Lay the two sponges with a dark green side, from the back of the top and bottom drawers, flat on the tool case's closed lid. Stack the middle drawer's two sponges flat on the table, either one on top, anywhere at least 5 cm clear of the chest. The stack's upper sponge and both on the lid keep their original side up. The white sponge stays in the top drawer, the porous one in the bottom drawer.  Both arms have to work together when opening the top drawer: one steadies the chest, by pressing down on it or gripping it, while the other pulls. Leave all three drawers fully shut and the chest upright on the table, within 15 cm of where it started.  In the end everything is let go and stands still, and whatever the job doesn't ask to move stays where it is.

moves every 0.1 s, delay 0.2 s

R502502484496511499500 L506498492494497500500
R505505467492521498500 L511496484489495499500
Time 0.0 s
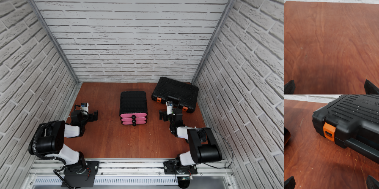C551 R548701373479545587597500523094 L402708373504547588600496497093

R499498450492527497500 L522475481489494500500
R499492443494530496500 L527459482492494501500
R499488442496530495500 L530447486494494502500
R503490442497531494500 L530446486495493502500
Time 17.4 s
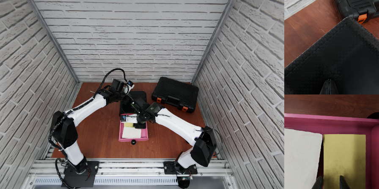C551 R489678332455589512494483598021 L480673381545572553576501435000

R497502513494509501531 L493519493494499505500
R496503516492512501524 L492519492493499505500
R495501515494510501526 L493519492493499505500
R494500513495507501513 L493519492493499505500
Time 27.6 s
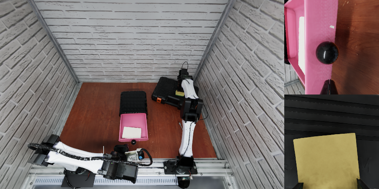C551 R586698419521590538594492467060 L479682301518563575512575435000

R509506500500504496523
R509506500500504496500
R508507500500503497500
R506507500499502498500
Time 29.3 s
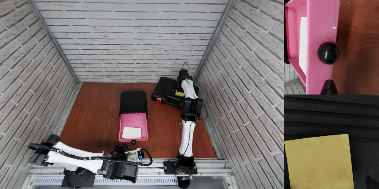C551 R588699420525589538593489464091 L479682301518563575512575434000

R498491488495500501500 L506500513500504500500
R498474490497500501500 L507500523500506500500
R497460493501500500500 L508502529500507501500
R488457490510500499496 L510503542501508501500
R477462483516499499500 L513502552502509501500
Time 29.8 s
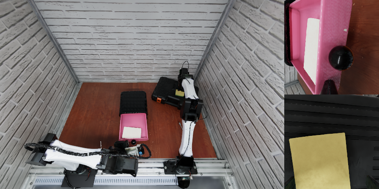C551 R588692419525589538593490464091 L479681308519563575513574434000

R467474460515498499492 L511501560502509500500
R460464458520497498494 L511500561502509500500
R459463456521497498492 L510501560502509500500
R461469454520498498495 L509501560502508500500
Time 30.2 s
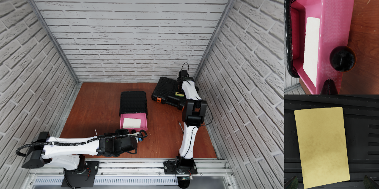C551 R581691404524588540593491466083 L478681327518564575513574434000

R464478451518500499492 L507504547501506500500
R465484448516500499495 L506507535501503501500
R466486446515501499492 L510505525501504500500
R467486445515501499495 L512501523501504499500
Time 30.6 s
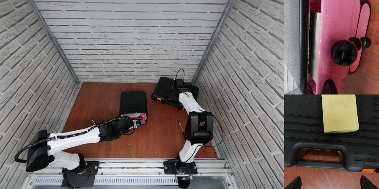C551 R567687385523583551595493469074 L475682344517565574512573433000

R468487443515502499492 L511498522501503498500
R470490441514503498494 L510498519502502497500
R473492440513504498492 L510498514502502497500
R477494439513505498495 L509498511503501497500
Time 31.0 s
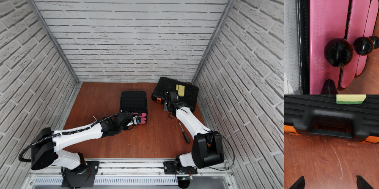C551 R554686366521577560596495472064 L475683349516566573510572432000

R481496438513507498492 L509497510503500497500
R484498436512508498494 L508497509503500497500
R480498442514507499493 L499496497502499499500
R476498448516505500500 L490496485501498500500
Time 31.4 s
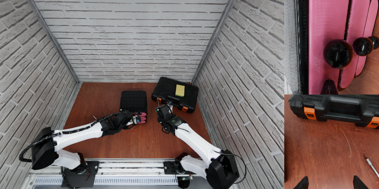C551 R541684347518569570597499476055 L475684349517567573510572432000

R464501462517501501495 L477497463491502499514
R454504475518497502500 L465500443481507498510
R447506491519493501500 L462503438469515494527
R441502501520489503500 L464507439459521492518
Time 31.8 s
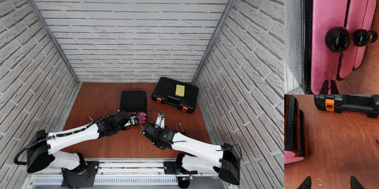C551 R524686332512561578599501484049 L469679343518569570512569429011

R439499507520488504500 L464509449456521491530
R439499508519487504500 L467504452456522490520
R439499508519487503500 L470494449456525486531
R439498507520487503500 L470487445457528483521
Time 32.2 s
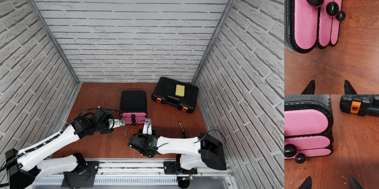C551 R504690331500550587600503499049 L452678331530586540511539409048

R457503504515490500500 L474491467468518486521
R476509500509494496500 L480496490479508491511
R493504499506498497500 L494499497489505494506
R500499499504499498500 L502499497495505495500
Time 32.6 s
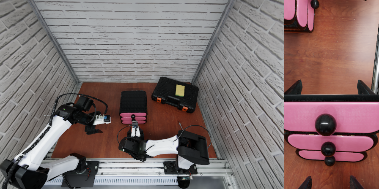C551 R488694333489540591599501512049 L439675326541591509507507401079

R502495499504500500500 L508499494497506495500
R504495499504500500500 L508499495498505495500
R505495498503501499500 L508499497498504495500
R506496498503501499500 L508499498498504495500
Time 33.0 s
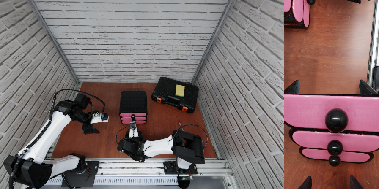C551 R487695333488539591599500513049 L438675326541591506506504400079

R506497498 L506500498498503496500
R505498499 L504500499499502497500
R503497500 L502500500
R501496500
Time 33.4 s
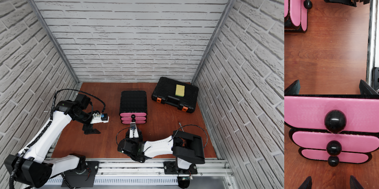C551 R488695333489537592599498512049 L439674325545589504504502400079

R500497500
hold
hold
hold
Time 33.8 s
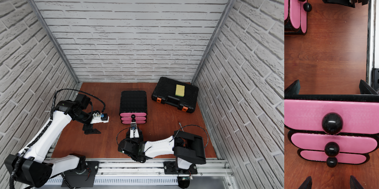C551 R488694333490536593599499512049 L440674325546589503503502400079

R494502508500499501500
R488503517500498502500
R488507529500499502500
R489514537499500501500
R490514534
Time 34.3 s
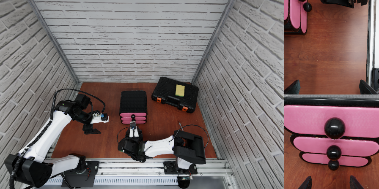C551 R487693336490534593599500511049 L440674325546589503503502400079

R489510529498497500500
R490505522498497501500
R493504518498499501500
R492504512
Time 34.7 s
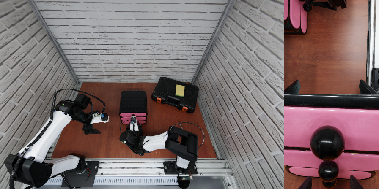C551 R488697346493535593600497508049 L440674325546589503503502400079

R490504507498498502500
R490504505498498502500
R490504504498498502500
R490504504498498502500
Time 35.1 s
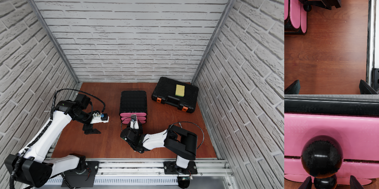C551 R489697348494535593600497508049 L440674325546589503503502400079

R490504504498498502500
R493504503498498502500
R496502502
R498501501
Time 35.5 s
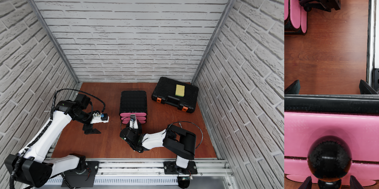C551 R487697348493536593600497509049 L440674325546589504503502400079

hold
hold
hold
hold
